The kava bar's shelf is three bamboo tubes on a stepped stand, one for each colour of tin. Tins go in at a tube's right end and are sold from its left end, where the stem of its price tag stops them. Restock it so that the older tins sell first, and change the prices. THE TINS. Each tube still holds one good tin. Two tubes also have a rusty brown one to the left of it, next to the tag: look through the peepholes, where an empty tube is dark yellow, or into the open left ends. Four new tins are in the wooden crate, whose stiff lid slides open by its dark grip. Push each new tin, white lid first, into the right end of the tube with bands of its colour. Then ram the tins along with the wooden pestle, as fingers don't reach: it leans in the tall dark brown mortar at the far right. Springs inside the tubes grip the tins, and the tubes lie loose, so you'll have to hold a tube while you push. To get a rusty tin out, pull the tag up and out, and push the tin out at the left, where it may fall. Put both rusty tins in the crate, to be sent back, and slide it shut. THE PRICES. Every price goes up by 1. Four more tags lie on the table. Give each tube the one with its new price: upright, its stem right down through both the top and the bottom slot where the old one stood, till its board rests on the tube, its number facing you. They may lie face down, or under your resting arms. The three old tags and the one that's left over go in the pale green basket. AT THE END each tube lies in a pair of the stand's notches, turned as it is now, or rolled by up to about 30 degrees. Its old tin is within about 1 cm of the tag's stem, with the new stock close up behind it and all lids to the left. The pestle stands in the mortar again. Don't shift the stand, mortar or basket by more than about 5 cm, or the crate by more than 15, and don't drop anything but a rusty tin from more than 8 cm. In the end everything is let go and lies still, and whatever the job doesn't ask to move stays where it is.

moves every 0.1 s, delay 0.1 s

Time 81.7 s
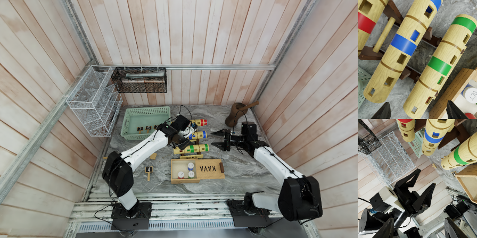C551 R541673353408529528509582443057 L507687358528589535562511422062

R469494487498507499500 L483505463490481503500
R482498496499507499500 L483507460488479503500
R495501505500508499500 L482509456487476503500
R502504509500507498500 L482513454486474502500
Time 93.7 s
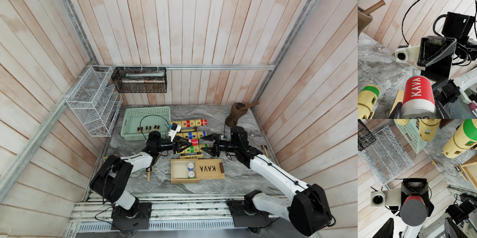C551 R528671346410531530509581442057 L516671348600501508507441420035

R490501509500504501500
R491500509500504501500
R491500508500504501500
R494500509500504500500
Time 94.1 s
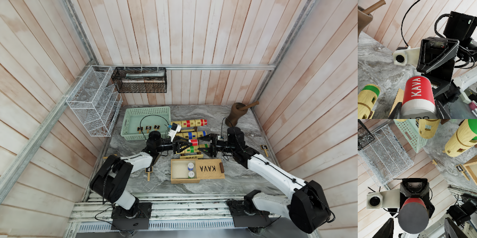C551 R524672346410531529509581442057 L516671348600501508507441420035

R494500509501504500500
R493500509501504500500
R491501507500503501500
R492501508500504501500
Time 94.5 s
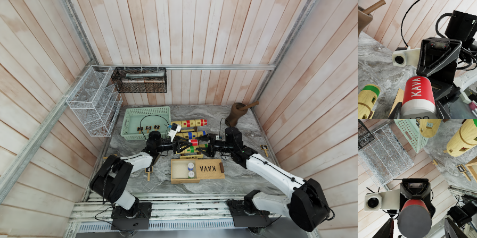C551 R522672346410532530509581442057 L516671348600501508507441420035

R495500508500504501500
R498499509500504501500
R500499509500504501500
R500500508501503501500
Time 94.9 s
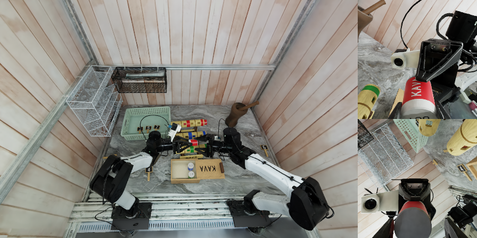C551 R520672346410532530509581441057 L516671348600501508507441420035

R500500508500503501500
R500500508500503501500
R500501507
R500500505
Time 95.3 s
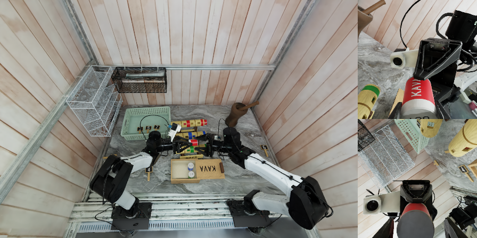C551 R520672347410531531508581441057 L516671348600501508507441420035

R501500503
hold
hold
hold
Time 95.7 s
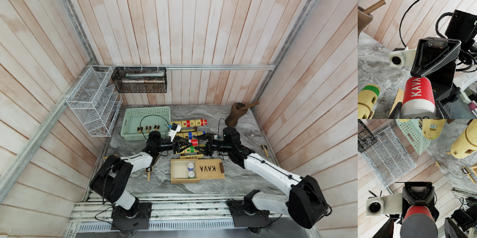C551 R520671348410530533506581442057 L516671348600501508507441420035

hold
R500501499500500499466
R500501499500500499466
R500501499500500499482
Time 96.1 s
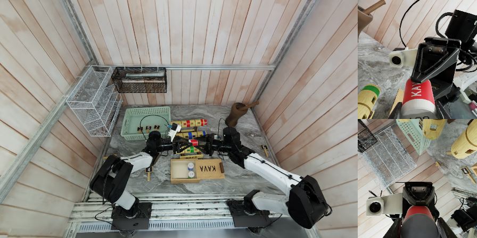C551 R520671348411530533506581442034 L516671348600501508507441420035

R501501500500500499489
R501501500500500499489
R501501500500500499489
hold
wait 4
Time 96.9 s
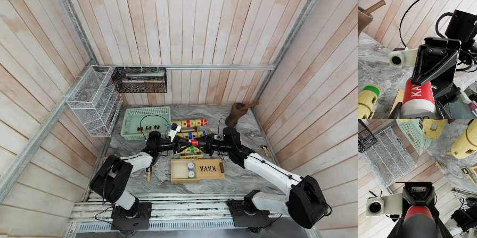C551 R520671348411531533506581442034 L516671348600501508507441420035

R500502499
R500502499
R500502499
R501502499
R501502499
hold
R500502499
hold
L500501500499500500529
L500501500499500500529
L500501500499500500519
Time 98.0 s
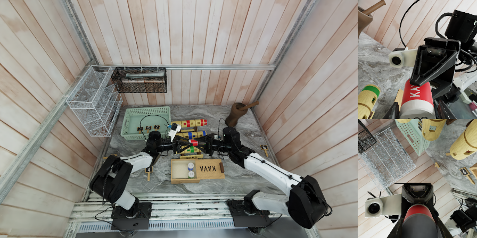C551 R521673348411533532508580441034 L516671348600501508507441420062

R499496501
R499495501
R499495501
R508495512501501502490 L488501499
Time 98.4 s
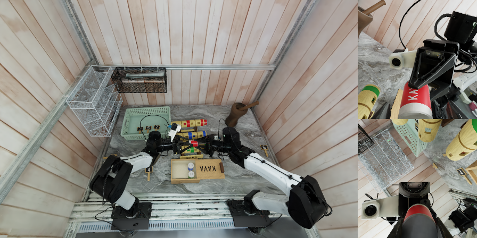C551 R521673348411533532508580441034 L516671348600501508507441420062

R518495524501503502490 L476501499
R525496532501503502490 L467501497500500500500
R525495534502502502490 L470502503504500504500
R523493532502500502490 L479504506507501509500
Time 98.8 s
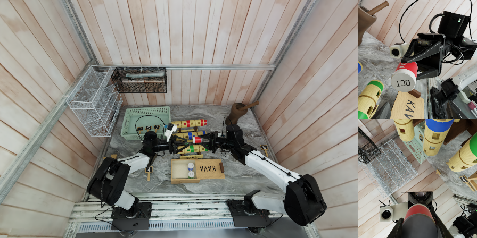C551 R529674357414533539503579439034 L508670348599501510509441420062

R521493528502499501490 L486508509508503512500
R522495529502499501490 L491510514508503515500
R523498528 L493514516508502517500
R522501527500499501490 L495517515507502517500
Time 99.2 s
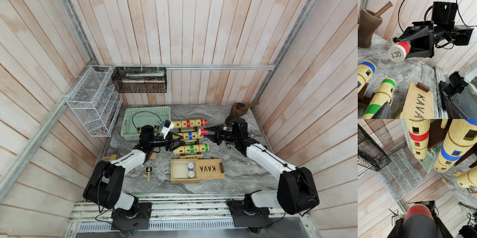C551 R537673367415532543501581441034 L506670352599509509513450414062

R522503527 L496521515507502518500
R522503526499499501490 L496525517506501519500
R522503527499499501490 L496528518505500519500
R523507527499500501490 L495528517505500519500
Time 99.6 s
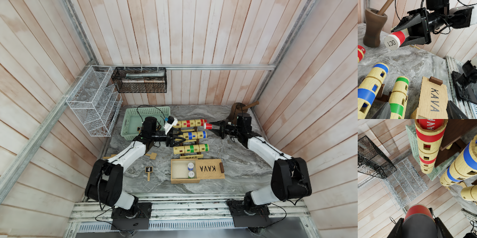C551 R547674379417531546498581441034 L507670358597524510518465408062

R522511526499500501490 L494527517505500519500
R521514525 L494525517505500519500
R520520524499500501490 L495524517506501519500
R518523523500500501490 L495524516506501519500
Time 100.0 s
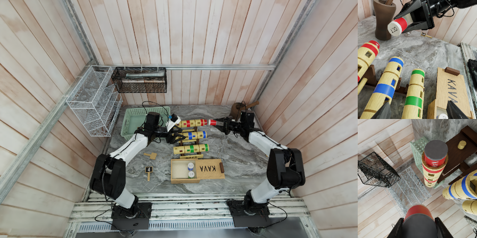C551 R555679388419533549496580440034 L506674365592538513523477405062

R516524521501500501490 L495523515506501519500
R515526521502500501490 L495522515506501519500
R515526522503501501490 L496522515506501519500
R514525521504501501490 L496521515506501518500
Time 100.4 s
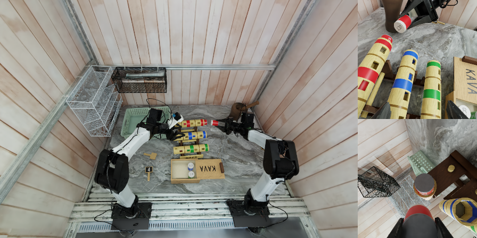C551 R561691394421534551494578438034 L506676371585550518526491404062

R509515515504500502490 L495523518507501521500
R504503509504498502490 L495523521508501523500
R500495504504497502490 L495523524510501525500
R499494502503497502490 L494524525510501526500
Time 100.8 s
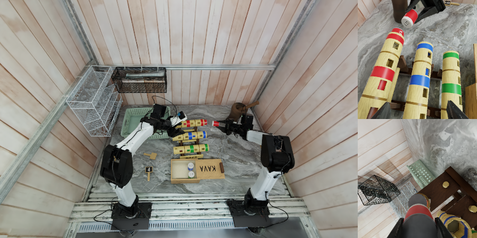C551 R564696398422533553493579439034 L506678377576561524525506403062

R499496501502498501490 L492525524510501527500
R499497501 L492525525510501527500
R499498501 L491525522509501525500
L491524521509501524500
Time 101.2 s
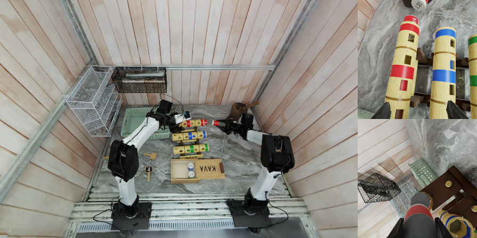C551 R563694398421532553493581441034 L507682387559573534520527406062

L492525520507500522500
R500502500 L495526521507500520500
L498528519504500516500
L500529516502500512500
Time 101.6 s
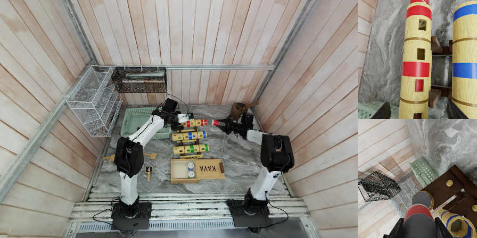C551 R563694398421531553493581441034 L506686393548578540514539409062

L500523511500500508500
L502519509500500505500
L504515509
L506515509
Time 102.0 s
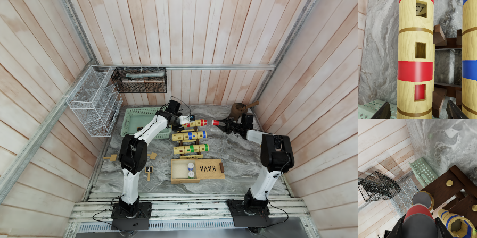C551 R563694398421531553493581441034 L507692395542581541511540409062

L505513508
L504513507
L504512507
L505512508
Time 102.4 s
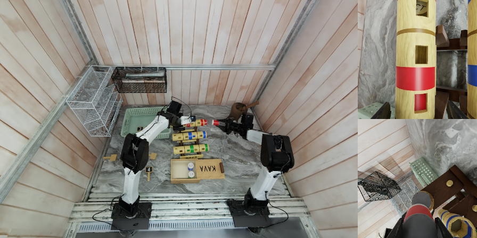C551 R563694398421531553493581441034 L508695397541581542511541409062

L505514507
L505514507
L504512506
L503510505
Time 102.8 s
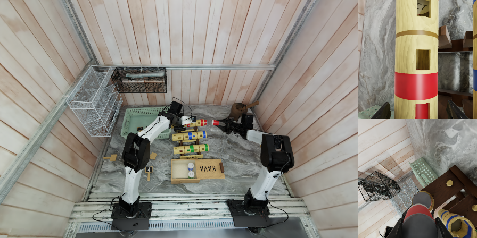C551 R563694398421531553493581442034 L509697398541581542511541409062

L502507504
L501507503
L501507503
L501507503
